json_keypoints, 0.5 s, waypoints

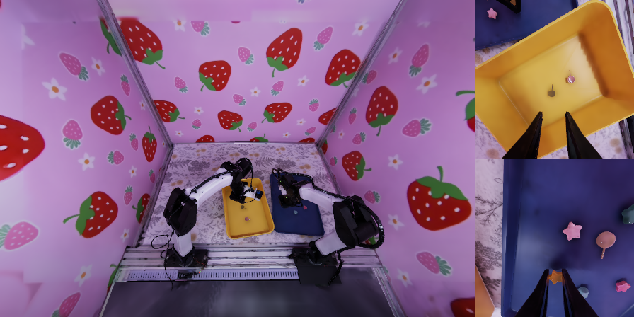R 255 -212 26, 11 2 -99, 19 -98 0, 20. L 240 29 131, -12 -28 -95, -94 35 2, 33. Camera -105 60 889, 63 0 -78, -1 -100 0
{"right": {"points": [241.7, -215.4, 145.0, 250.9, -193.0, 25.8, 258.4, -231.9, 25.7]}, "left": {"points": [255.4, 62.7, 245.1, 215.4, 38.2, 131.4, 265.5, 19.7, 130.3]}}

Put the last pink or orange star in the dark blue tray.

{"right": {"points": [242.1, -214.0, 136.8, 251.6, -193.7, 17.5, 258.2, -228.9, 17.4]}, "left": {"points": [260.6, 65.7, 200.0, 222.6, 46.2, 84.9, 271.2, 27.5, 83.8]}}
